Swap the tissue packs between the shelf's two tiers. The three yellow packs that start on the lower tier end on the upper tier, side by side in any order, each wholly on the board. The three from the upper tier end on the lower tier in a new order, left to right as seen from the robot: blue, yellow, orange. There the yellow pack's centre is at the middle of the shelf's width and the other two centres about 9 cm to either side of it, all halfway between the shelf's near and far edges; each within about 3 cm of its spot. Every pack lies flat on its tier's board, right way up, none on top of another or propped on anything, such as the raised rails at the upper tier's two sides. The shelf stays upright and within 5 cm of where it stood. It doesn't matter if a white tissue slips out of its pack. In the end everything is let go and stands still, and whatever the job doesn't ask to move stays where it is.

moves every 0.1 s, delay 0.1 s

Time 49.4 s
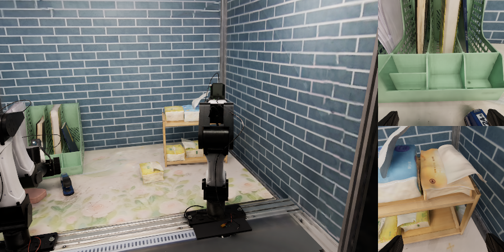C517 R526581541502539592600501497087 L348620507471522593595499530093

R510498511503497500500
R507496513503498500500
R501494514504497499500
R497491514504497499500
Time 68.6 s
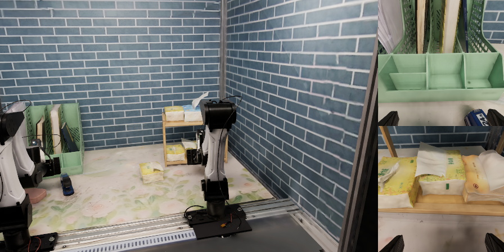C517 R507627539483537592598499519085 L348620507471522593595499530093

R477511495497498501500
R475503499500497501500
R473496503502497502500
R471494504503496502500
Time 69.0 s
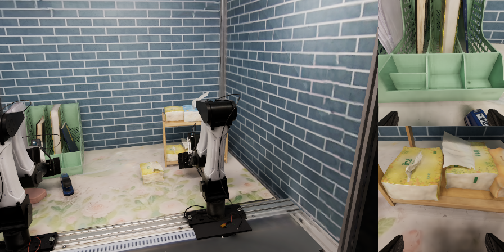C517 R497631536478540589597499525085 L348620507471522593595499530093

R474491509503497502500
R479490513504498503500
R484491513503499503500
R489493514503499502500
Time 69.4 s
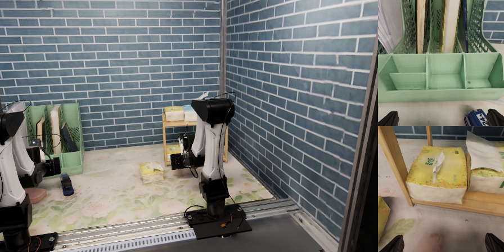C517 R488631537472540587595498531085 L348620507471522593595499530093

R492493515503500502500
R492493516503500502500
R493493515503499501500
R494492512503499501500
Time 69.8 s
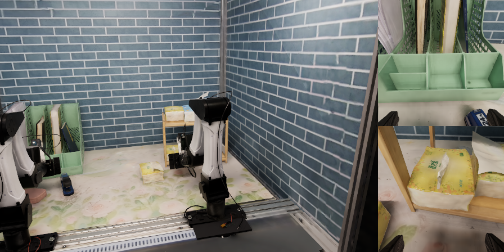C517 R486632539472540587595498531085 L348620507471522593595499530093

R494493512503499501500
R495494513
R495495513
R496493511
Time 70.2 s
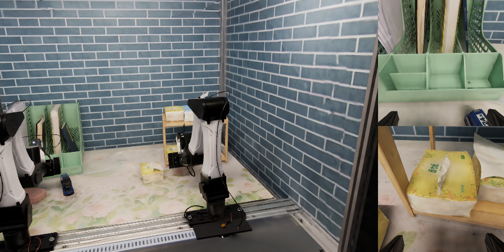C517 R485632542472540587595498531085 L348620507471522593595499530093

R497492508
R497493506
R497493506
R498493506
R498493506
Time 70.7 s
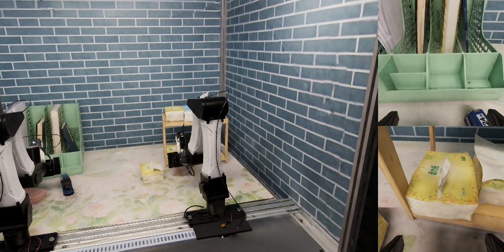C517 R485632543472540587595498531085 L348620507471522593595499530093

R498494505
R498497503
R499499501
hold
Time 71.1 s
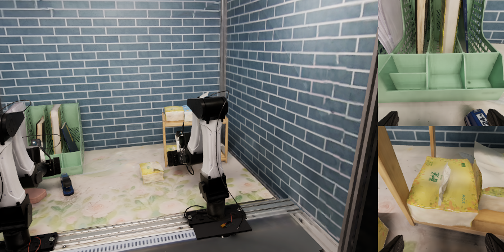C517 R484630544471538588595498532085 L348620507471522593595499530093

hold
hold
R498502505
R496503511
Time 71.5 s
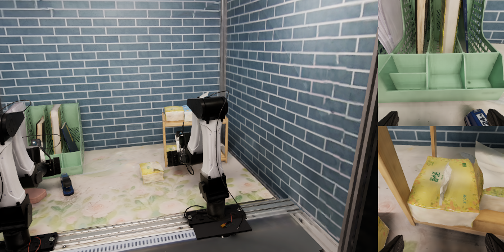C517 R484630544471538588595498532085 L348620507471522593595499530093

R495506516
R497507518
R499507515
R501506511
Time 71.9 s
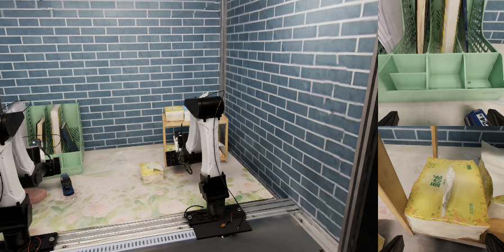C517 R482632548470538587594498533085 L348620507471522593595499530093

R502502506
R503499503500501501500
R504498502
R503498501
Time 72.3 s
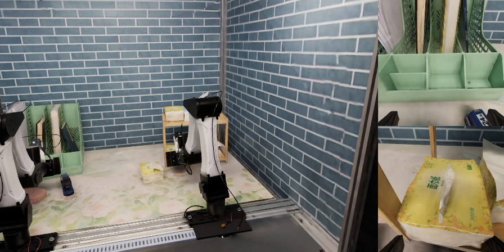C517 R482634551470538588595499533085 L348620507471522593595499530093

R503498500
R502498500
R501501505
R498503510499500500500
R497506514
R496511514
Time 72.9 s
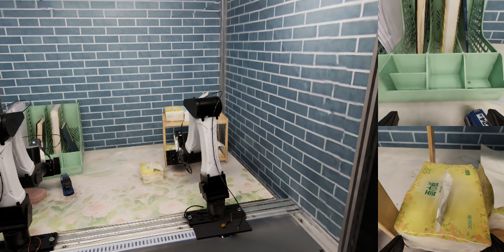C517 R482632553470537588595499532085 L348620507471522593595499530093

R497514512496500499500
R497512512497500499500
R496510511
R496511509497499499500
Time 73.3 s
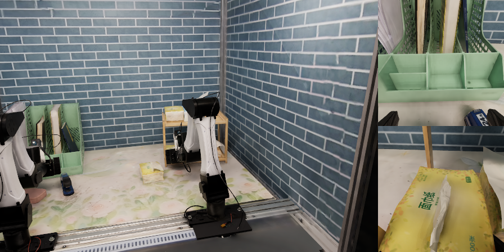C517 R481634558471537588595499532085 L348620507471522593595499530093

R497509505497499499500
R499507501498500499500
R499506498498500499460
R499507498498500499460
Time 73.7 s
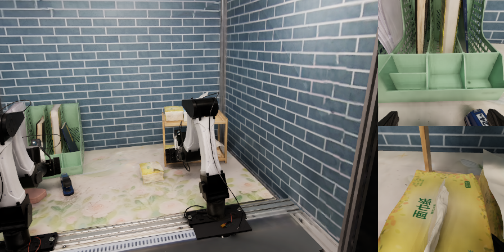C517 R481634561471536589595499531085 L348620507471522593595499530093

R499507498498500499474
R500507498498500499476
R501496497502502501476
R503485495506504502476
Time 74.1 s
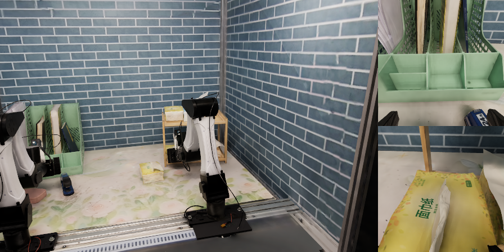C517 R480634561471536589595499531068 L348620507471522593595499530093

R504488495505504502490
R504491495505503502490
R503491497504502501490
R502492497504502501490
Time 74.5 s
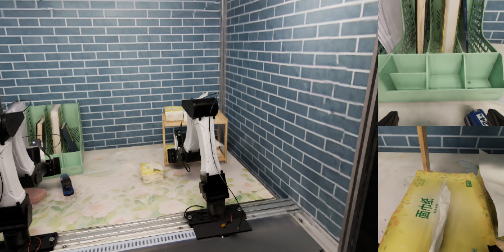C517 R481634560473535589595499530068 L348620507471522593595499530093

R502493497503502501490
R502493497503502501490
R501493497503502501490
R501493497503502501490
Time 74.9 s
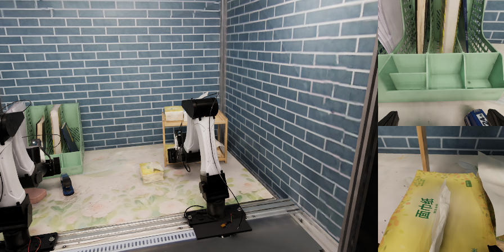C517 R481633560473534590596499529068 L348620507471522593595499530093

R501494498
R500495499
R500495500
R500496500
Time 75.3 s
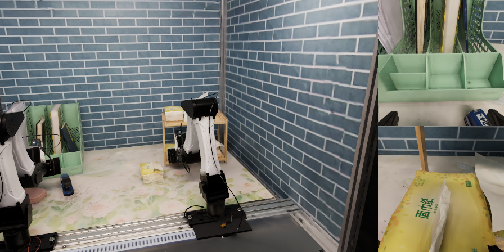C517 R482633560474533591596498528068 L348620507471522593595499530093

R499496501
R499496501
R499496501
R499497501
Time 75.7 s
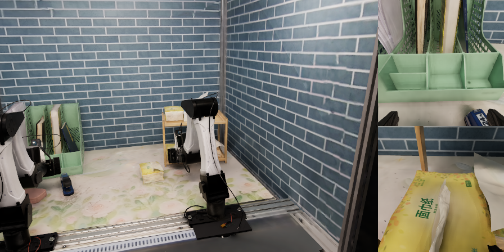C517 R482632559474533591596498528068 L348620507471522593595499530093

R499498501
hold
hold
R504497492499502500490
R508495484499505500490
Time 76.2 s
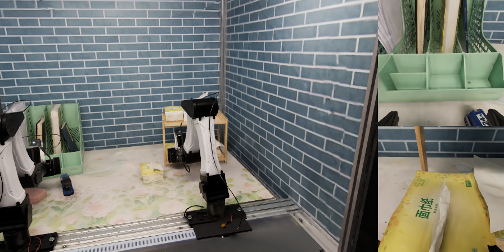C517 R482632559474532591596499528068 L348620507471522593595499530093

R512496472497507499490
R513500465495507498490
R514505459492506497490
R515508456490505496490
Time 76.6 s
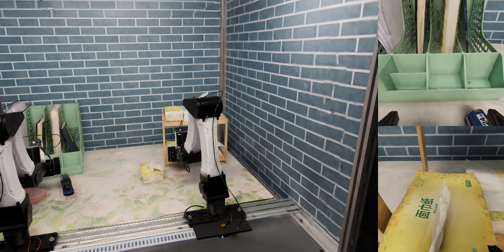C517 R483627551478530593597499524068 L348620507471522593595499530093

R515510460490504495490
R515511459489503494490
R515514457488502493490
R513516462488502493490
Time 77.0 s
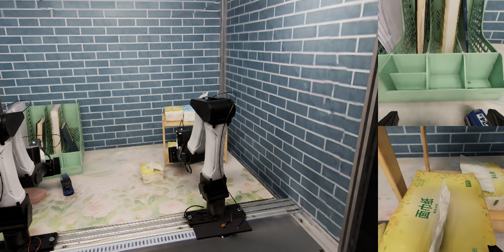C517 R486623538479533592597499522068 L348620507471522593595499530093

R516514463487500494490
R519514463485498493490
R524502464486496494490
R525493467488493494490
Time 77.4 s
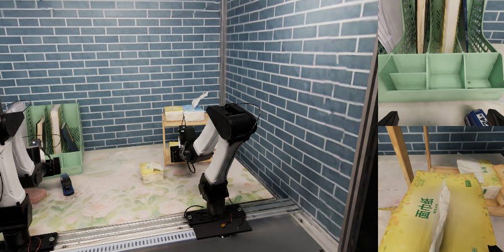C517 R489617528478534592597500523068 L348620507471522593595499530093

R530488473488492494490
R531482478489490495490
R531475484491490496490
R529473487492488497490
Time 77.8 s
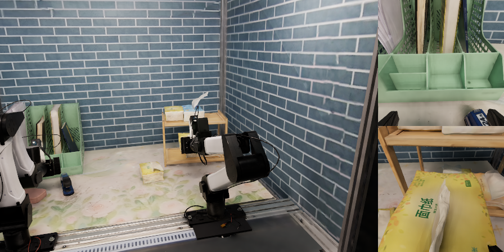C517 R502604523479532592597500523068 L348620507471522593595499530093

R528478494491488498490
R529483499489488500490
R530480505490489501490
R533474508493490502490
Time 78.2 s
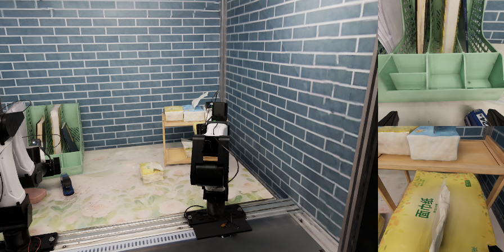C517 R516592523481533592598498521068 L348620507471522593595499530093

R533468516497492502490
R534466523499494502490
R523476531499495501490
R515485534498498501490
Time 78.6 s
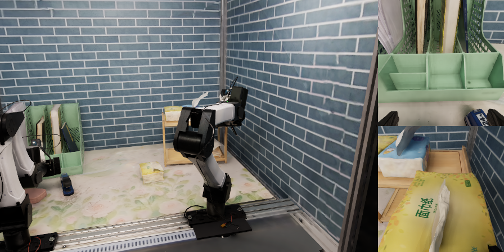C517 R532582529482537591598500519068 L348620507471522593595499530093

R509491532499499501490
R504495537
R500499542500501500490
R497501544
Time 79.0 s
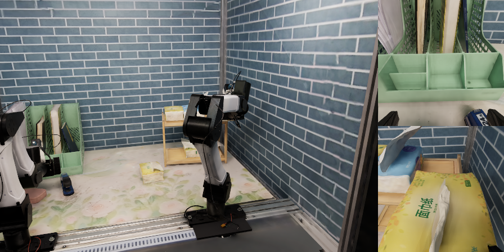C517 R536579541481538590598500521068 L348620507471522593595499530093

R495503545
R495503545
R495503541501502500490
R496504539500501501490
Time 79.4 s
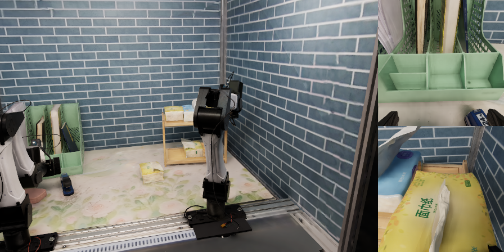C517 R532581554480539590598500522068 L348620507471522593595499530093

R497504538
R499502529
R498503527
R499503524
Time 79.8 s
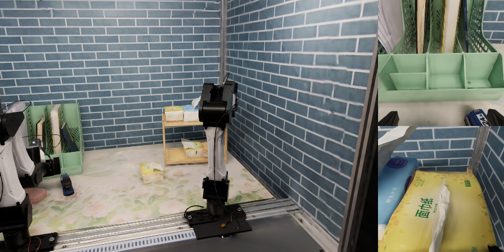C517 R530583563480539590598501522068 L348620507471522593595499530093

R499503526
R499504521
R499504518500499500490
R499502516
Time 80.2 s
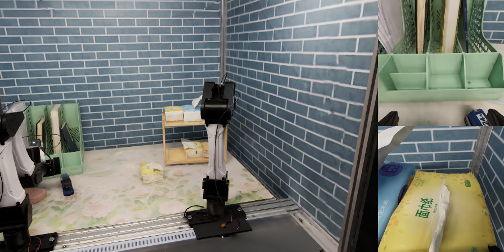C517 R529584569480539590598501521068 L348620507471522593595499530093

R498501516
R498502515
R498503513
R499506509500499500490
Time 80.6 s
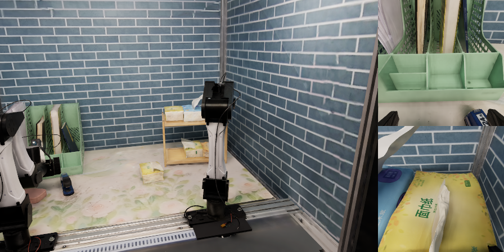C517 R528584572480538590598500522068 L348620507471522593595499530093

R499509506
R499509505
R499512504
R499514503497499501490
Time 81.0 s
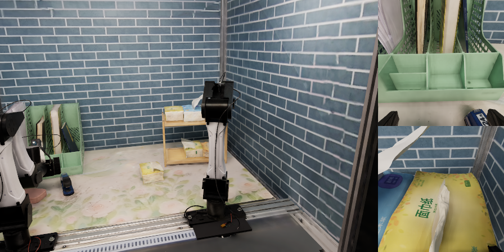C517 R528582574480536591597499522068 L348620507471522593595499530093

R500516502496499501490
R500516502496499501490
R499516502495499501490
R500515502496499501490
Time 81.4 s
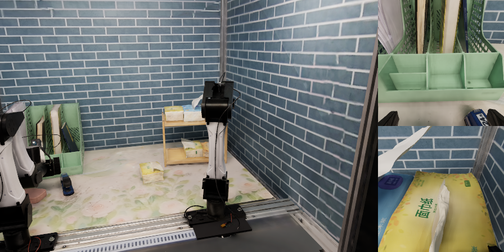C517 R527582574480535591597498522068 L348620507471522593595499530093

R499511501497499501490
R499506499
R499503499
R499503499
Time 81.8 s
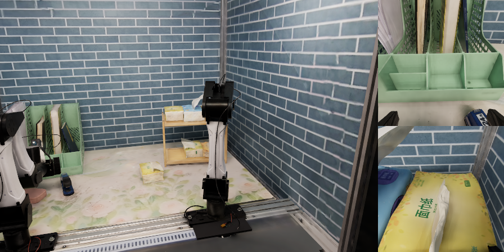C517 R528585575479537591597499522068 L348620507471522593595499530093

R499503499
R499503499
R500503499
R500503499
R500503499
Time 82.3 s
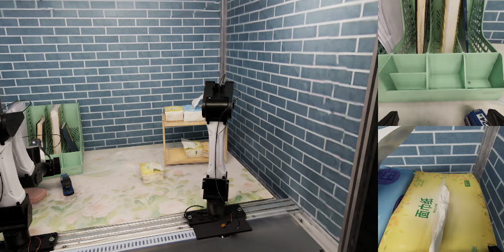C517 R527585574479537590597500523068 L348620507471522593595499530093

R501503499
R500503499
R500503499
R500502499
R500502499
R500502499
R500502499
R500502500499500500517
R500502500499500500517
R499502500499500500515
